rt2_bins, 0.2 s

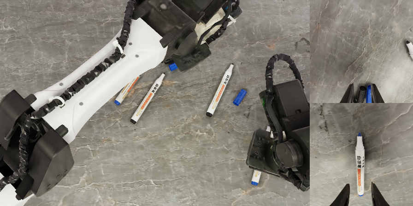R 236 -210 42, 1 0 -100, -20 -98 0, 33. L 447 -42 46, 26 -19 -95, -80 -59 -10, 25. Camera 163 -5 751, 22 2 -98, 11 -99 0

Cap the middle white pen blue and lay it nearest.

0 128 128 128 128 128 128 165 128 128 128 128 129 128 188
